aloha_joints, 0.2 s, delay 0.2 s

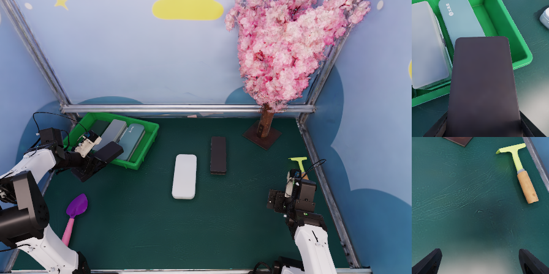R joints -11 49 26 -24 0 -2, 253 -357 101, 65 -14 -75, -20 -98 0, 92. L joints 19 101 70 -34 34 47, 406 345 113, 51 -42 -75, -59 -81 5, 68. Camera -132 -54 891, 65 -2 -76, -1 -100 2
[0.334, 1.763, 1.221, -0.592, 0.592, 0.814, 0.74, -0.190, 0.856, 0.450, -0.420, -0.006, -0.027, 1.00]

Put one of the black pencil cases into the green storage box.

[0.364, 1.925, 1.450, -0.546, 0.571, 0.716, 0.62, -0.190, 0.856, 0.450, -0.420, -0.006, -0.027, 1.00]
